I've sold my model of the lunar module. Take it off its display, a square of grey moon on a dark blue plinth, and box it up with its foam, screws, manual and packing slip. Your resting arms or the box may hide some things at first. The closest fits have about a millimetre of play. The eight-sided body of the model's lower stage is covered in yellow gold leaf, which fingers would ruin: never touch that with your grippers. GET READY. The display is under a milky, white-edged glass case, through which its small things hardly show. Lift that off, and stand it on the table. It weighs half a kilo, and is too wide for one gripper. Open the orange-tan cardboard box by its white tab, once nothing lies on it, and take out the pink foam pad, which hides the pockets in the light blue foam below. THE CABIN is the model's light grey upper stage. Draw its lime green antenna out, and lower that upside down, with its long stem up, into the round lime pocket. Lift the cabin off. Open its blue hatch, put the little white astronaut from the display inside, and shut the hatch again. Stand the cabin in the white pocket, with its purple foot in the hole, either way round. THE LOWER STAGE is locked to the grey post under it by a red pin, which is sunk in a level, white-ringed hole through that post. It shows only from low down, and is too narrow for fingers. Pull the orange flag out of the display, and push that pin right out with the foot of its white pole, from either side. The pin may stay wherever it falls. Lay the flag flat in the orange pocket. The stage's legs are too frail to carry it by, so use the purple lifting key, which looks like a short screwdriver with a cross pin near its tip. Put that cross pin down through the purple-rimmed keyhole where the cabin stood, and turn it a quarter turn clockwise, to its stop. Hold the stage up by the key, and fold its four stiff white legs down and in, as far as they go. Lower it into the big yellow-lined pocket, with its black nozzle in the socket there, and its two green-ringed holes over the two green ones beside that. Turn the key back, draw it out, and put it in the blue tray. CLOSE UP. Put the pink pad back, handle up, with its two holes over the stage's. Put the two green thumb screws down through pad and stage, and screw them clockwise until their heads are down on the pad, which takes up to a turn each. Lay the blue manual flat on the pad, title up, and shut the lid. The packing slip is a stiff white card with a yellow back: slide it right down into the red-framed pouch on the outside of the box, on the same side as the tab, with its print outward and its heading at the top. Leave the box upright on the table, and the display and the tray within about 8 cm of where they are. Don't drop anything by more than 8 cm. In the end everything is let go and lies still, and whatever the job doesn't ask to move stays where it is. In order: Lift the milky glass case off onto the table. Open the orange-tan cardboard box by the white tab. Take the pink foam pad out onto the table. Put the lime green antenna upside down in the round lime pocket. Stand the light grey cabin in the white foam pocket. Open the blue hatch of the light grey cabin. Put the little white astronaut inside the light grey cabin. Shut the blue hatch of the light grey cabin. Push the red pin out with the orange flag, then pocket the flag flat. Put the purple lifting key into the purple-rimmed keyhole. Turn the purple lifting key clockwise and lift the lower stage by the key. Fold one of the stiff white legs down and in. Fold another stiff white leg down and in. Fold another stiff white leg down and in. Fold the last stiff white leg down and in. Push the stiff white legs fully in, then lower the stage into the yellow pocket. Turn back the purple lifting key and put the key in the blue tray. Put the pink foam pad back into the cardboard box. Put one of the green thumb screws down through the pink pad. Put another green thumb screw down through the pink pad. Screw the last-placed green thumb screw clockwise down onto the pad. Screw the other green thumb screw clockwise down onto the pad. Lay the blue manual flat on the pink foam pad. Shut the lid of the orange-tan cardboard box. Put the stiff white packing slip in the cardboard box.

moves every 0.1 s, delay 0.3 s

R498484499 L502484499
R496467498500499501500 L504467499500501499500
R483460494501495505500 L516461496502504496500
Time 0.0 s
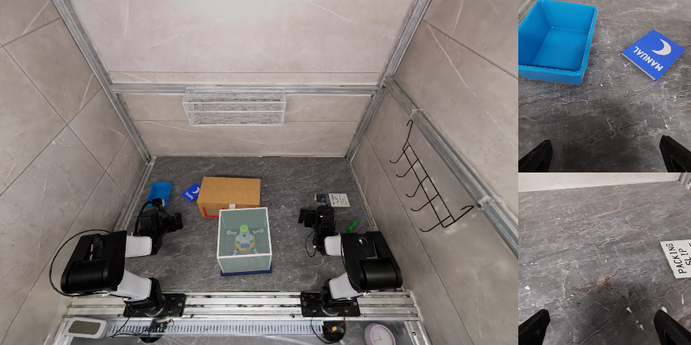C550 R561709377501552585600506495095 L402717372493564577598491517095

R471462492501491508500 L528464495503507494500
R463478483496488511500 L538480486499509491500
R462487477493487511500 L541488482497510490500
R462482477494487512500 L540486481498510489500
R463477477496487513500 L540484480500510489500
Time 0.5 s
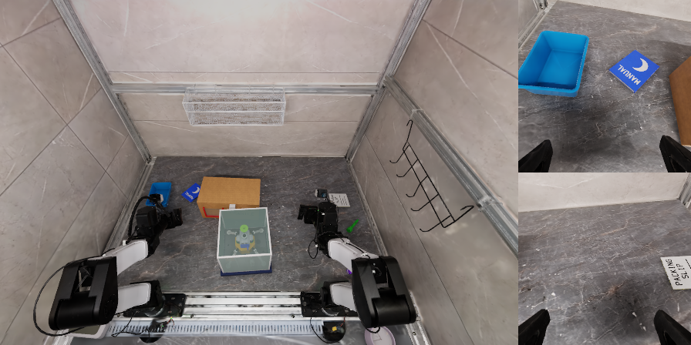C550 R557697375495549587599510500095 L407705371497560580598488513095

R464474477497487513500 L539483479500511489500
R464474476496487513500 L539483478500511489500
R473480482497490510500 L528491482498508491500
R474480481496490509500 L527489482498509491500
R473479477496490509500 L528486480499510491500
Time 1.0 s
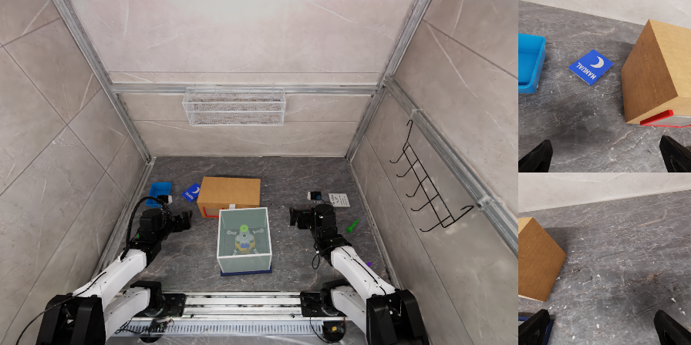C550 R543690366474550582596524516095 L423696365515557581597477498095

R468473473497488511500 L534478478501512490500
R475476480498490509500 L527481483501509491500
R476480479497490508500 L526481483500509491500
R473483475495488507500 L528478481500510491500
R468479469495486508500 L534470477502513490500
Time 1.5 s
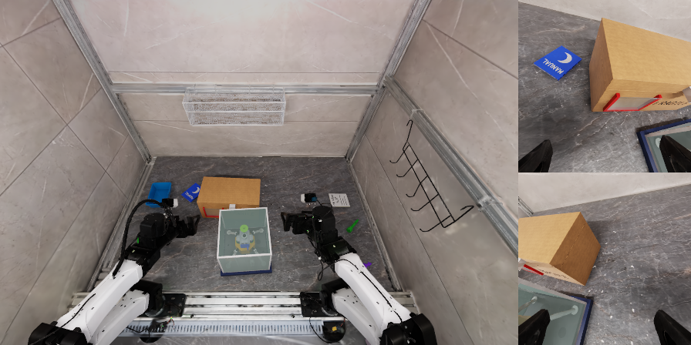C550 R533683357457549576589536527095 L434691357531553579593467485095

R476479477497489507500 L525471484503510491500
R479484479497490505500 L525473483502510491500
R479489479496490504500 L528476479501512492500
R474488475495487504500 L535474473500515491500
R475486475496487504500 L536474473500516492500
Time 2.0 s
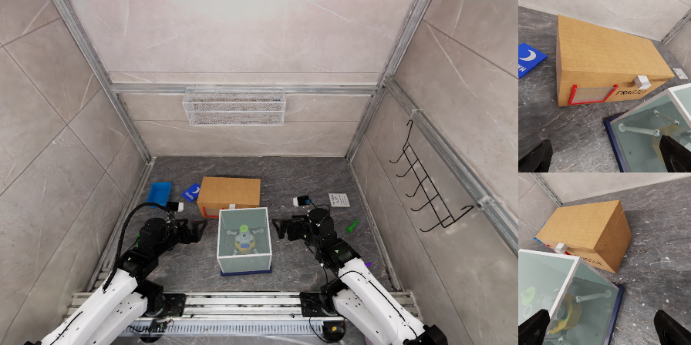C550 R523678348443549566581544538095 L444684350546548575587459473095

R478486478497489503500 L532475476500514493500
R483489481498491502500 L527480480500512495500
R486490484499492502500 L522484483499510496500
R488489487499493502500 L518486486500507497500
R489488489500494502500 L516486489500506497500
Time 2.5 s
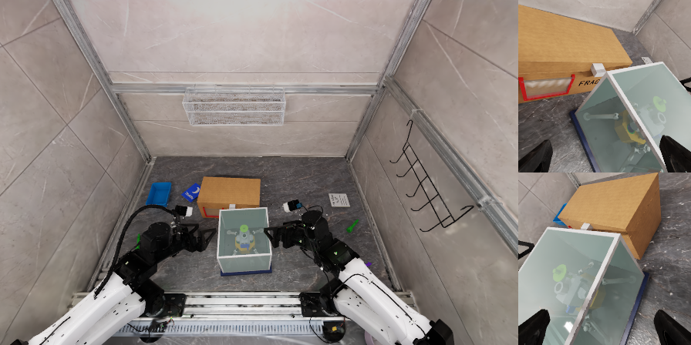C550 R515677339433552553574549546095 L457679339563545563577452458095

R490487491500495503500 L513486492501505497500
R493488494501497502500 L509486496501503498500
R496489497501498502500 L508486497502502498500
R497488499 L509485496502503498500
R498488500502499502500 L509486496502502498500
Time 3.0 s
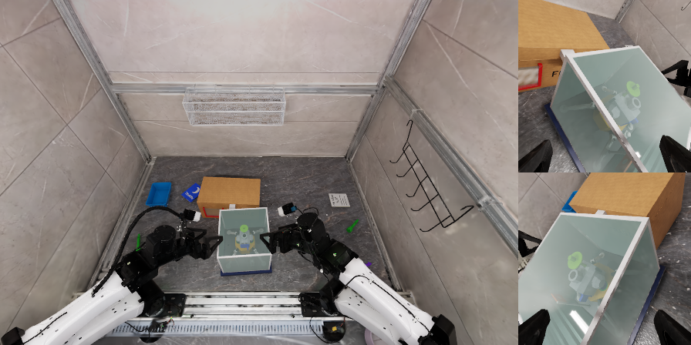C550 R511678334429554546571550550095 L464678333570546554571449451095

R497487500502499503500 L508486497502502498500
R497488500502499503500 L506486499502501497500
R498489500 L503486501502500497500
R499493500 L502485502503500497500
R499496500 L502485502503500497500
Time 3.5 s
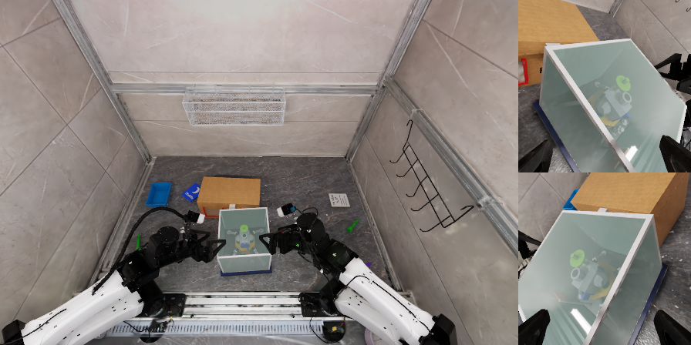C550 R511677334429554545570550551095 L467678330573547550569449448095

L502485502503500497500
L502485502503500497500
L502487502503500498500
L502491501
L501495501
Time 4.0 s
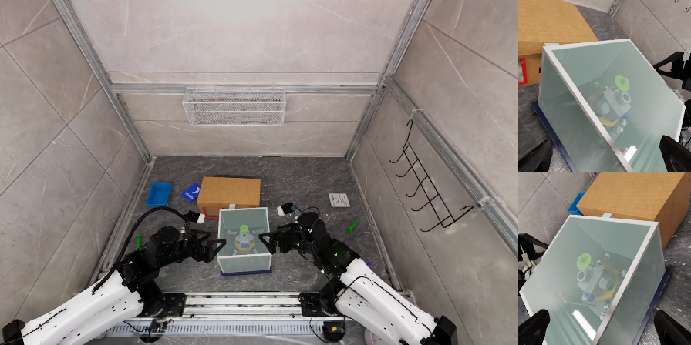C550 R510675333427552545569551552095 L467678331573546550568449448095

L501498501
L500498501
L500498501
hold
R496504499 L504504499
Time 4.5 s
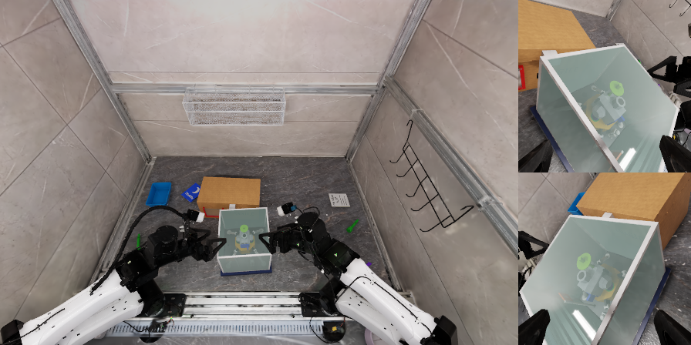C550 R510675333427552545569551552095 L468675331574544551567448447095

R493509498 L508510497
R490514497 L510515496
R492519497 L508523497
R496520499499502498500 L504524499497498502500
R497517501500503498500 L504521500497498501500
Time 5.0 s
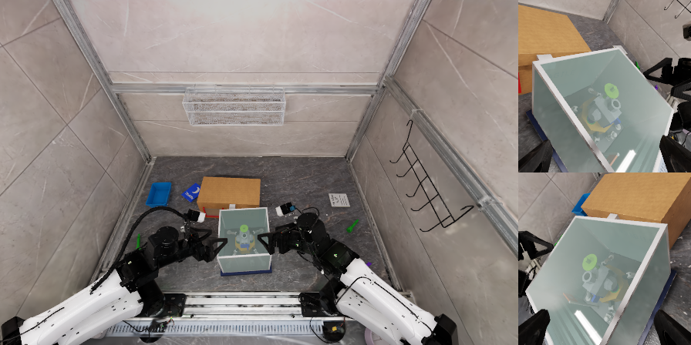C550 R508674332425550544566552554095 L470674330575542551566449445095

R497516502500503498500 L504518500498498501500
R496515501500502498500 L505518499
R499514501499503497500 L502517499498499502500
R499513501499503497500 L502515500498498501500
R498514501499503497500 L504515500498498501500
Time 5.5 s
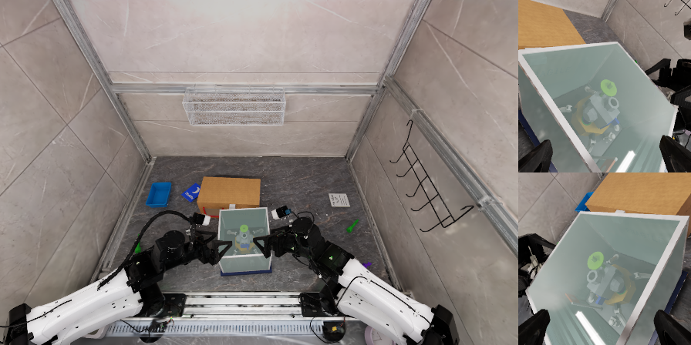C550 R505676331424549544565552555095 L473677329575542551566448445095

R497513501499502498500 L504516499497499502500
R499512502500502498500 L501516500497499503500
R501511501 L499515499497499502500
R501511500 L499513498
R501511499 L500513497
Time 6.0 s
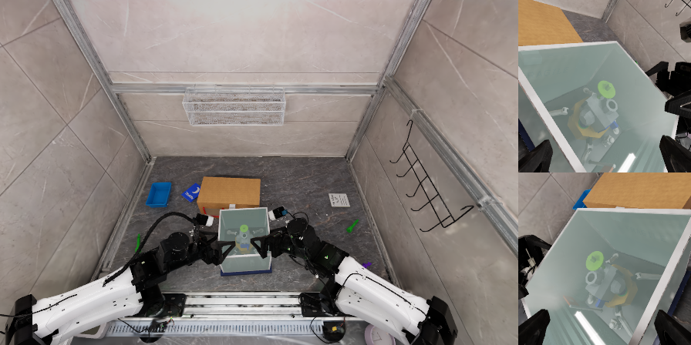C550 R503678332426550544567552553095 L475678330575542552566449446095

R501511499 L500513497
R501511499 L499512497498501502500
R501509499 L499510497
R501507499 L499505498
R501504500 L500502498
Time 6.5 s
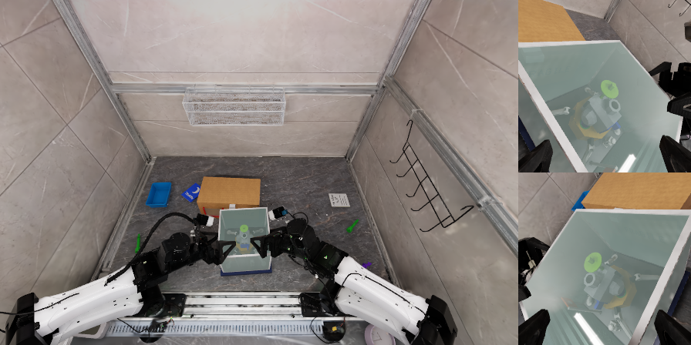C550 R503679332426550545567552553095 L475680330574542553567448447095

R501502500
hold
hold
hold
R496495497500498502500 L504496497500503498500
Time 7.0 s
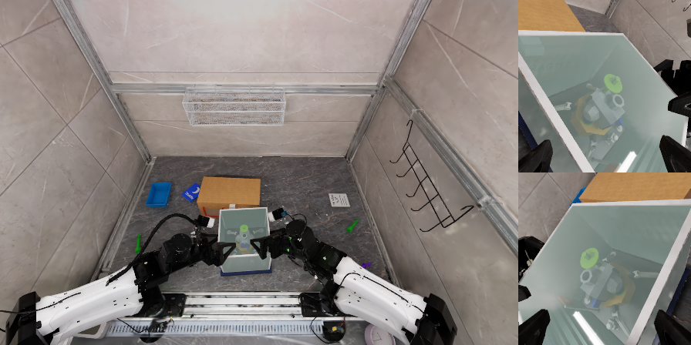C550 R503681331426551544568551553095 L475682329574544552568448447095

R490489494501495505500 L509490494501506496500
R486484491501492507500 L513484492502508493500
R481478489502490510500 L517478489502510491500
R476473485503487512500 L522472486503513488500
R472467482503484515500 L526467483504515486500
R470462483505483516500 L527460483505516484500
R469455483506483518500 L528454483507516482500
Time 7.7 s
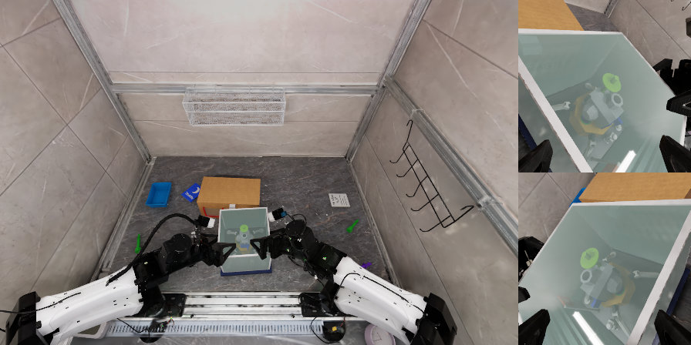C550 R503681331427551545568551553095 L476682329574544551567448447095

R467449483508482520500 L530448483508517480500
R466442482510481522500 L531441483510517478500
R466437482510481522500 L531435483510517478500
R466432482509481521500 L530430483509517479500
R466426482509481521500 L530424483509517479500
R466420482509481521500 L530418482509517479500
R467416482510481522500 L530415482510517479500
R467415482510481522500 L529413482510517478500
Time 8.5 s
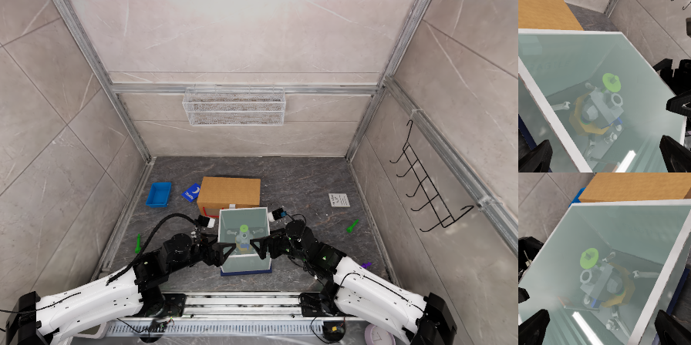C550 R503680331427552545568551553095 L476682329574544551567448447095

R467421482511481523500 L529419483511517478500
R466427482511481523500 L529425483511517477500
R466432482511481523500 L529430483511517477500
R466433482511481523500 L529431483511517477500
R466433482511481523500 L529431483511517477500
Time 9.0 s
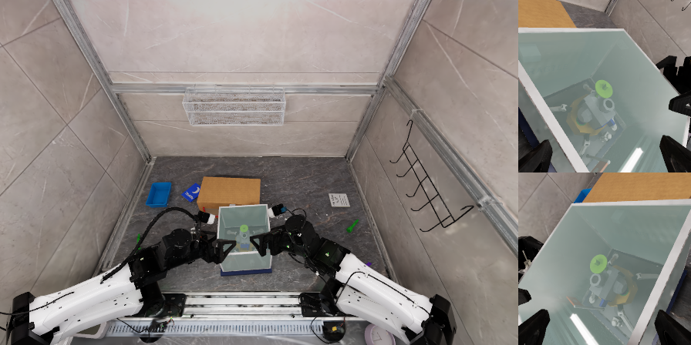C550 R503675331428553544569551552095 L476676329573547550568448448096

R466433482511481523500 L529430483511517477500
R467432482511481523500 L529430483511517477500
R467432482511481523500 L529430483511517477500
R467426482511481523500 L529424483511517477500
R467420482511481523500 L529417483511517477500
R467415482510481523500 L529412483511517477500
R467414482510481522500 L529411483511517477500
R467413482510481522500 L529411483511517477500
R467412482510481522500 L530409483511517478500
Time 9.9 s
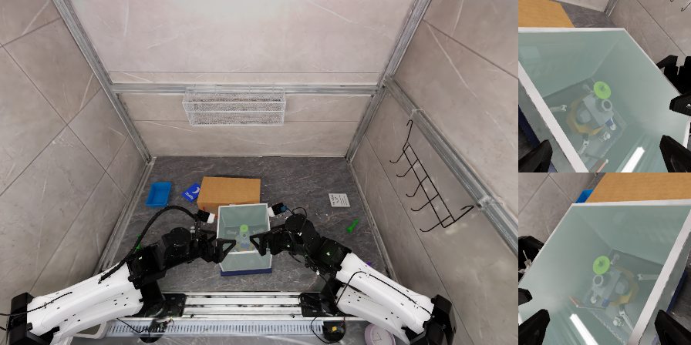C550 R503672331428553544569551552095 L476674329573547550568449448096

R467410482510481522500 L530406483511517478500
R468409482510481522500 L530404483511517478500
R468409481510481522500 L530405483511517478500
R468410480510481522500 L530405482510518478500
R468411480509481522500 L531407482510518478500
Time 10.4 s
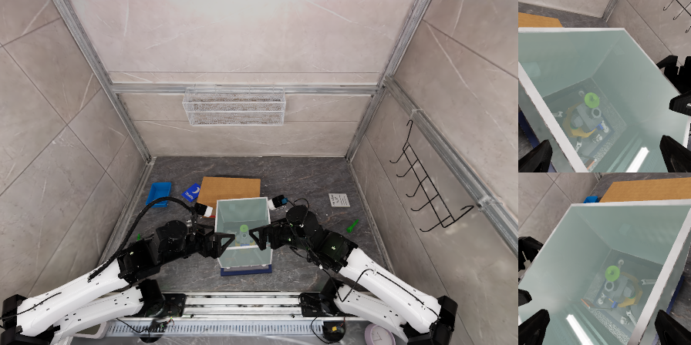C550 R502661332428554544569550552095 L476663329573547550569448449096

R467412480509480521500 L531408481510518478500
R467413479509480521500 L531410481510518478500
R467413479509480521500 L531412481509518479500
R468416479508480521500 L532415482509518480500
R468419479508480521500 L533417482508518480500
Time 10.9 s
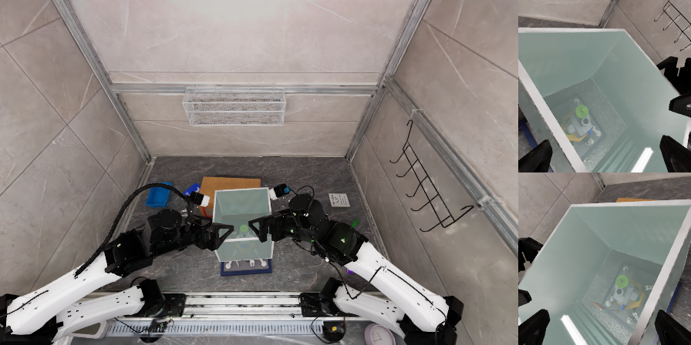C550 R503647332428553545570550551095 L476649330573546551568449448096

R477428483508479520500 L541425485508518480500
R485435486508479519500 L550431488508518480500
R494443489508478518500 L559437491508518480500
R498448488508476516500 L561440494508518480500
R499452487508474516500 L562438498509516479500
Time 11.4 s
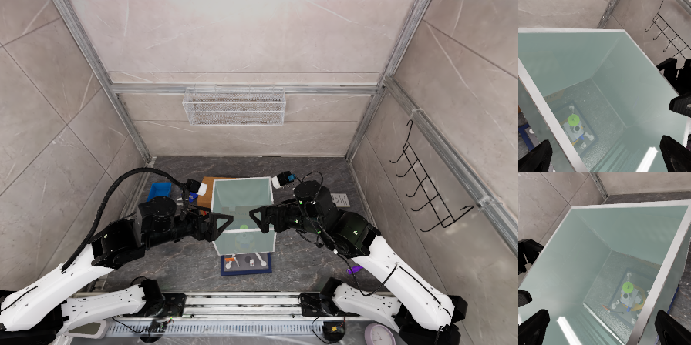C550 R505634333429551548570550551095 L478636330574545550568448448096

R500455485508473515500 L562433501510515477500
R503462488508472515500 L566433506511515475500
R505469490506472515500 L568430511513515474500
R508477493504473514500 L572430516514515473500
R509479493504474514500 L572429519515514472500
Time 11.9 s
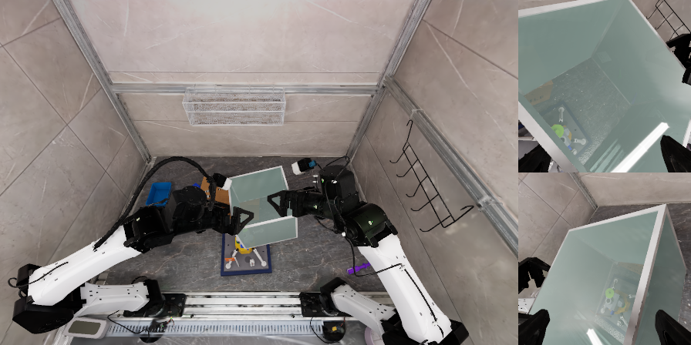C550 R518630342431550552572550547095 L492639335573553544568449448096

R508481493504474515500 L571427521516514472500
R507482493503475516500 L570425524518513471500
R504485496503476516500 L568426527519512471500
R501488498502478517500 L566427528520512470500
R499491500502480518500 L565429529520512471500
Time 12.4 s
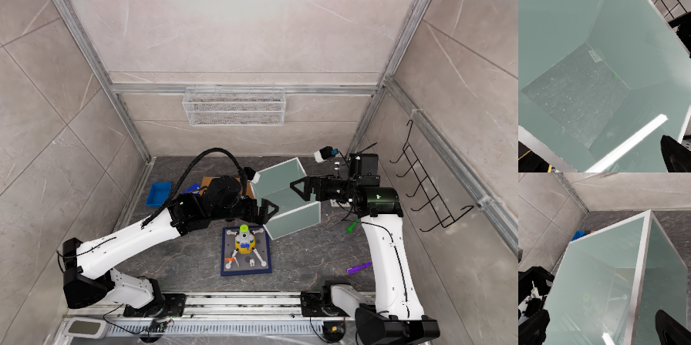C550 R535632355431551552573550547095 L511644343574555538566447447096

R499491502502482520500 L565428530521512470500
R499490505502484520500 L566426530522512470500
R498489507502485521500 L566425530523512469500
R493490508501486522500 L563424529523512469500
R488491507500487522500 L559424527524512469500
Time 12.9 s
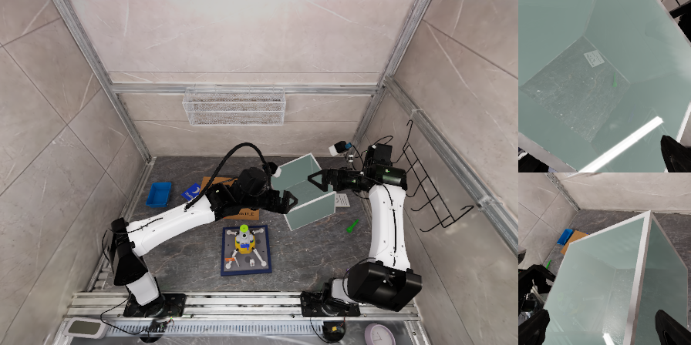C550 R551639368431552550573548549095 L527653355575557534565446447096

R480493506500487522500 L552424525524512469500
R475494506500487523500 L548424524525512469500
R472495507499487523500 L546423524526512469500
R471497508499488524500 L546422524526512469500
R471498507498488524500 L545421522527513468500
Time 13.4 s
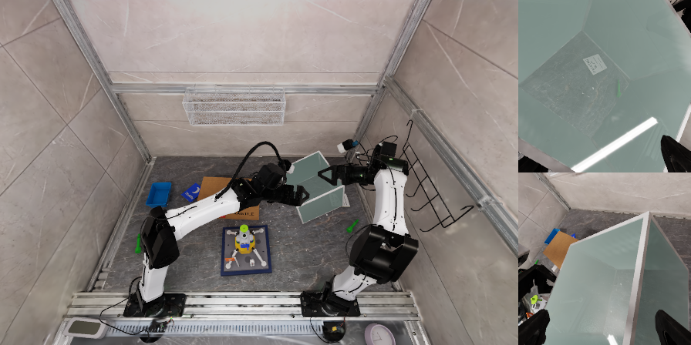C550 R563649381431553550573547551095 L539663368575557533565445448096

R469498505498488523500 L545419519527513468500
R467499501497488523500 L543417516528513468500
R465499498496488523500 L541414514528512468500
R464500496496488523500 L539412513528512468500
R463503495495488522500 L538412514528512469500
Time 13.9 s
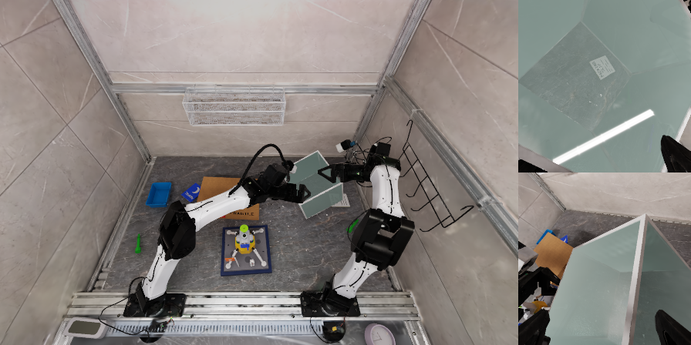C550 R566658391430551550572546553095 L544675377575558532565444448096

R463507495494489522500 L536412516529511469500
R462509494493489522500 L535411517529510469500
R462507490492489521500 L533407515529509469500
R462504487492489521500 L532404514530509469500
R462503485492489521500 L531402512530509469500
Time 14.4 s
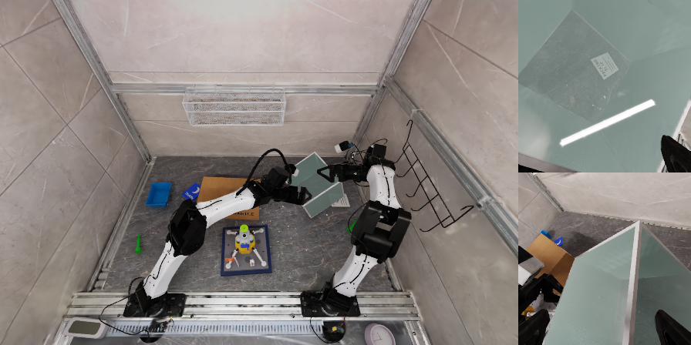C550 R568665397429549551570545555095 L547684380577557529563443447096

R461505483491489521500 L530404512530508469500
R461508481489489522500 L529408512529508469500
R461510480488489522500 L529412512529508470500
R460515479486489522500 L529417510528508471500
R460519478484489522500 L529421509527508472500
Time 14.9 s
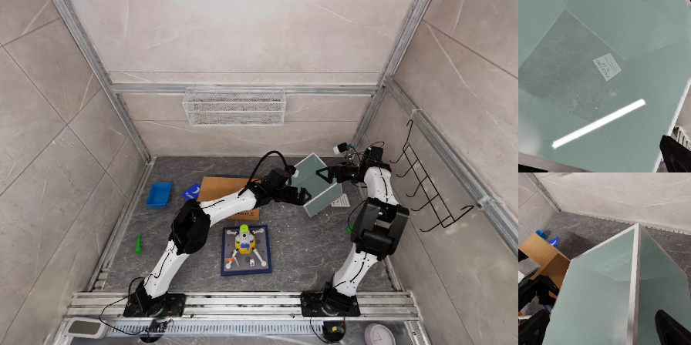C550 R568668400429547553571541558095 L548687382578556529562443446096

R459522477483489522500 L529426508527508473500
R458526476482489522500 L528431508526508474500
R461530474479491521500 L524443509523507478500
R462535473476492520500 L520456510520505482500
R460532472475491521500 L520456508519506483500
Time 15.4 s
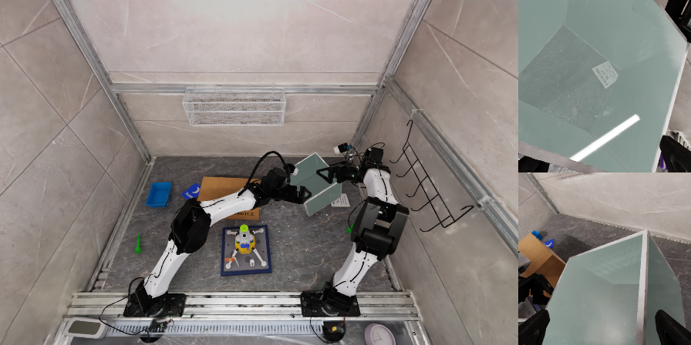C550 R570670402430545556571537560095 L549686385580551532559442444096

R458529471475491521500 L520456507518506484500
R456525469475490522500 L520457505517506484500
R455521467475490522500 L520457504516506485500
R454518467476490523500 L520457504516506485500
R454517466476490523500 L520458504516506485500
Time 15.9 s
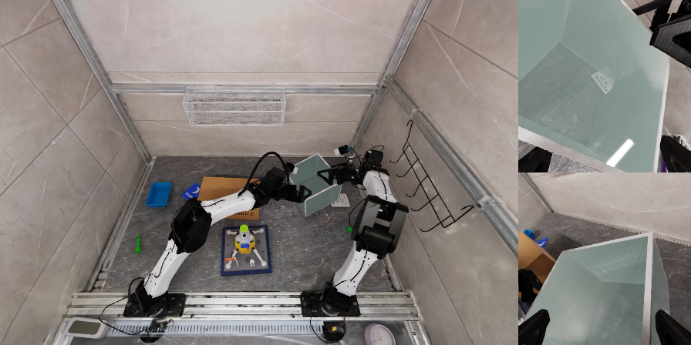C550 R572674404432545558573534559095 L549685386581547534558443442096

R453516466476489523500 L520457504516506485500
R453514466476489524500 L520458503516506485500
R452514466477489524500 L520458503516506485500
R452513466477489524500 L520458503516506485500
R452512466477489524500 L520458503516506485500
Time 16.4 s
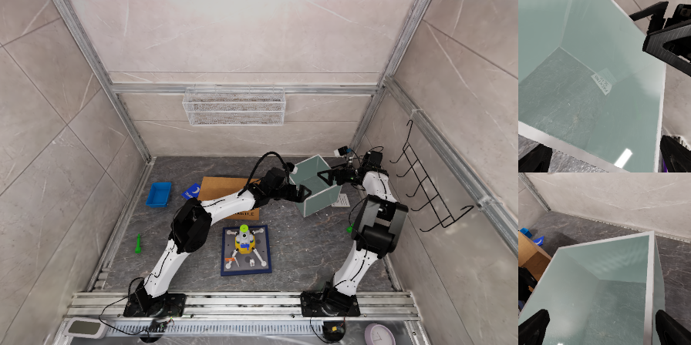C550 R572675404433546558574534558095 L549685386581547534557443441096

R452512466477489524500 L519458503516506485500
R455518467476490523500 L516470506514504488500
R458524467475492521500 L513481509512503490500
R458524467475492521500 L513481509512503490500
R457520467476491522500 L513480508512503490500
R456514469478490523500 L514479506512503491500
R455507470480490523500 L516479504511504491500
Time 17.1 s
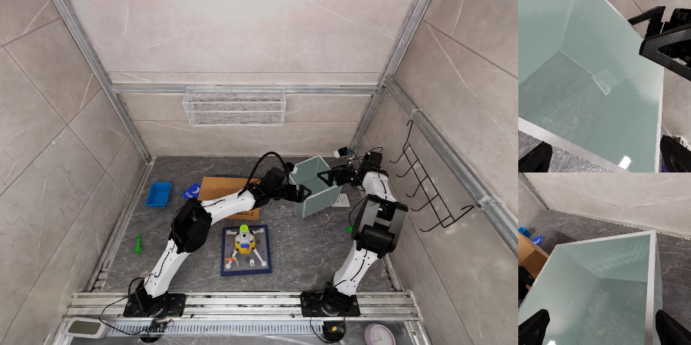C550 R573677404434548558575535557095 L549685387581547534557443441096

R455502471483490523500 L517479502511505491500
R455500471483490522500 L518478501511505490500
R454500471483490522500 L518478501511505490500
R454500471483490522500 L518478501511505491500
R454503471483490523500 L518481501511505491500
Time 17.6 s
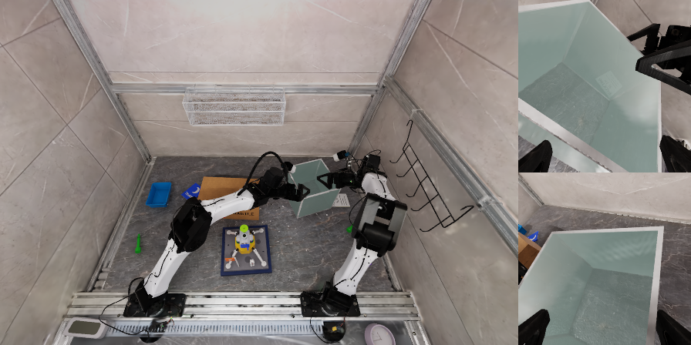C550 R573682403435551556575538553095 L548685389581546536559443442096

R454505471483490522500 L517483501511505490500
R454507471483490522500 L518484501511505490500
R454509471483490523500 L518486501511505490500
R454511471483490523500 L518488500510505491500
R454513470483490523500 L518490500510506491500
R454515470482490523500 L518492499510506491500
R454516469481490523500 L518494499510506492500
R454515469480490523500 L518494498509506492500
R454514468480489523500 L518493497509506492500
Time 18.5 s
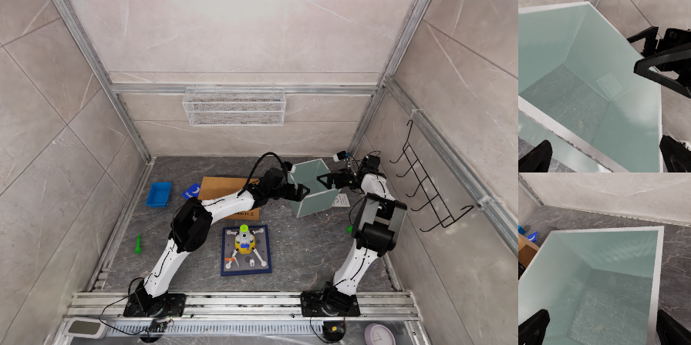C550 R573682404435550557575537554095 L548685389581545538558444442096

R454514468479489523500 L518493497508506493500
R454513468479489523500 L518493497508506493500
R454513468479490523500 L518492496508506493500
R454514468479490523500 L518493496508506493500
R454514468479490523500 L518493496508506493500
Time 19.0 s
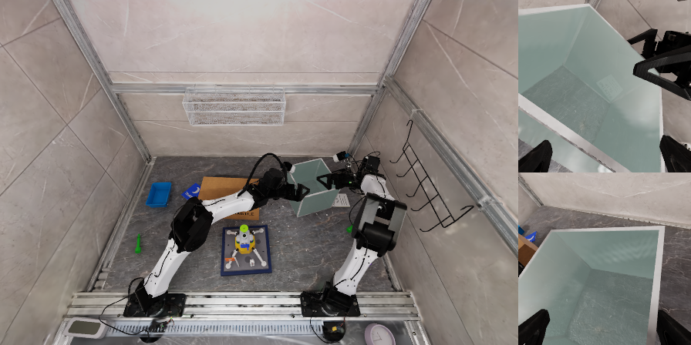C550 R573683404435549558576536555095 L548686390581544538558444441096

R454514468479490523500 L518493496508506493500
R463511474483491519500 L513494497507505494500
R473508480487493515500 L509495497505504496500
R482506486490495510500 L506496497504503497500
R491503492494497506500 L502497497502502498500
R498500496497499503500 L498496497501501499500
R506497501500500500500 L494495497500500500500
R507493502 L489486497
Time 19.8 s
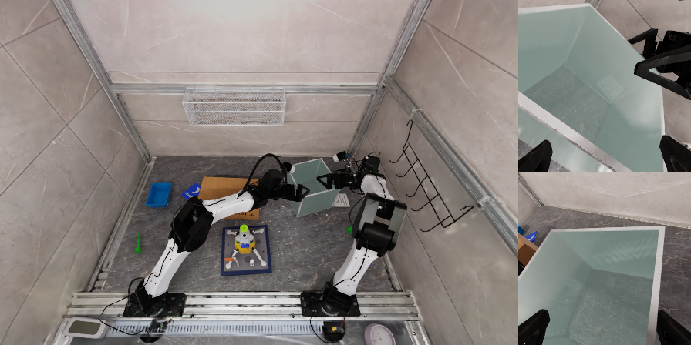C550 R573683404435549557576536555095 L548686390582543539558444441096

R508488502 L484482495
R508485502 L481478495
R508487500497499502500 L481474497
R506494497496499503500 L486475499
R503499495496499503500 L490478502
